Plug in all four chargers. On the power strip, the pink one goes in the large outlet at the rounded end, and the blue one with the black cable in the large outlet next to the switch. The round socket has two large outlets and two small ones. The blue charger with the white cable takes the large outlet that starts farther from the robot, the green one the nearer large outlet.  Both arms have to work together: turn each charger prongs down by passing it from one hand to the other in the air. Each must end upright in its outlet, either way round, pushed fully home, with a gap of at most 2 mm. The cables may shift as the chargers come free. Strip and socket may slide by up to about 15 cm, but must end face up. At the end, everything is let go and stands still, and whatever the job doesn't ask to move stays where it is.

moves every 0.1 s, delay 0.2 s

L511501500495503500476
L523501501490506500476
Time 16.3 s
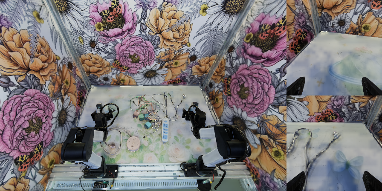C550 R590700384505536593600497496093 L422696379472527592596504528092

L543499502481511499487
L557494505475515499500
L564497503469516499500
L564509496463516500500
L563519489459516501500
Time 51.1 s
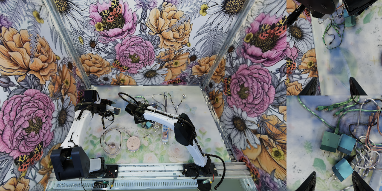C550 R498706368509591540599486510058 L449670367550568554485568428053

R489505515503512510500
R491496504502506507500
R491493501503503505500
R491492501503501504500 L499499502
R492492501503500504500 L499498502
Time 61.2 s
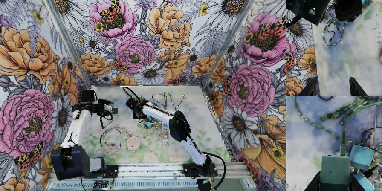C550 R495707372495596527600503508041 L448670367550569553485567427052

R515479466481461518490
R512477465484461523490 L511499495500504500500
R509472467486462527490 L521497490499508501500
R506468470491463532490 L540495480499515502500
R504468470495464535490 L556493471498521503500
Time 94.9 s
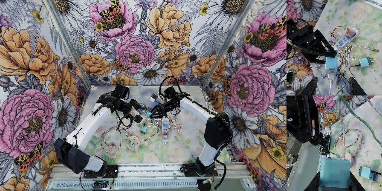C550 R509667348412536469498563578041 L499655346575565509449566445052

L512513507497501492500
L512515507497501493500
L513519506496500496500
L513515505498500497500
L512515504
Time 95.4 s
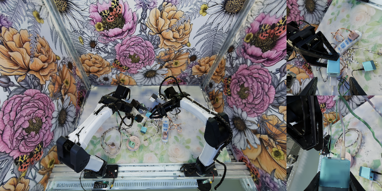C550 R509667348412536469498563578041 L502658348579561507452568444052

L511515502
L507513501
L506513500
L506514499
L507515499
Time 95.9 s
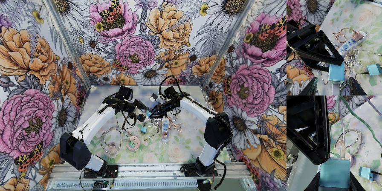C550 R509667348412536469498563578041 L505660350581559507454569444052

L506515499
L504515500498499502490
L503514499499499502490
L502513500499499503492
L501513500499499503500
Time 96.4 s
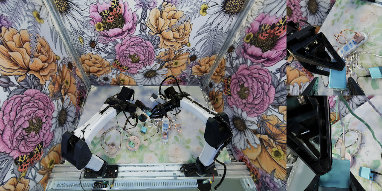C550 R509667348412536469498563578041 L508661350581558506455570444043

L500512500499499503500
L499511500499498503500
L499511500499498503500
L499511500499498503500
L498510501499499503493
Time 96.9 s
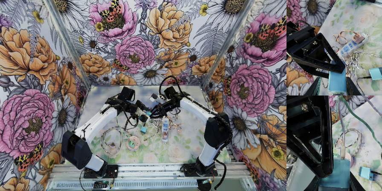C550 R509667348412536469498563578041 L508662350581558506454569444041

L498507501500499502493
L498504501
L499503500
hold
hold
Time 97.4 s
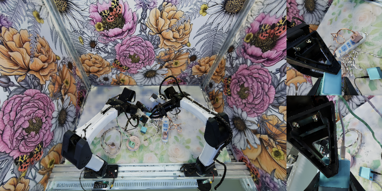C550 R509667348412536469498563578041 L508664350580560506453568443035

L500499500500500500466
L500499500500500500466
L499500499500500500475
L499500499500500500475
L499500499500500500475
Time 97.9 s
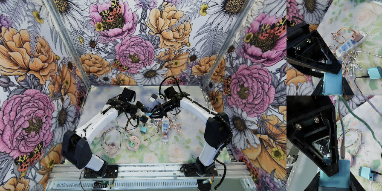C550 R509667348412536469498563578041 L508664350580560507454568443026

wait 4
R500500500500500500522
R500500500500500500522
R500500500500500500520
L500496500
L501495501
L501495501
R507498502 L494491499501499501490
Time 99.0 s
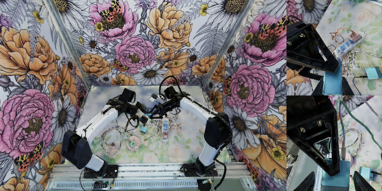C550 R509667349412536469498562578062 L508666349579561506453567443026

R515495504 L488487498501498504490
R527490508 L482497493501492514490
R539488512 L478506491502487523490
R541489509497500499500 L475518488501482530490
R538490503497499500500 L474526487500480534490
R538495499485505497500 L471529491500477536490
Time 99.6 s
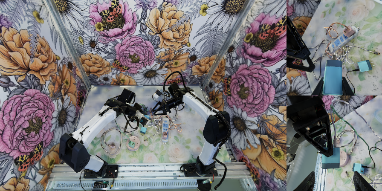C550 R518662356412538473499558582062 L503668345566574511447557438026

R539499502473512494500 L468530493500475537490
R537506505460519491490 L466529494501474538490
R532511507452523488490 L466530494501473538490
R527513506446525487494 L465531494501473539490
R525516506442526487500 L464531493501473539490
